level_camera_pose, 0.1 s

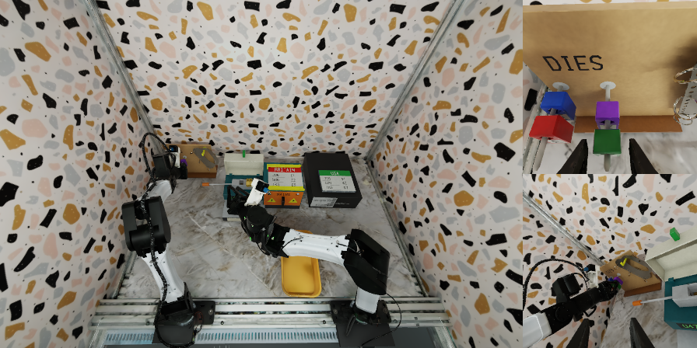R -83 619 432, -47 -2 88, 61 72 34, 36. L -360 768 663, 0 54 84, 100 1 0, 36. Camera 905, 1 78 63, 100 -2 0
R479655358453498588561572534036 L410692416500554584600501500036

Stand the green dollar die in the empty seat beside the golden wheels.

L410692417499554584600500501038
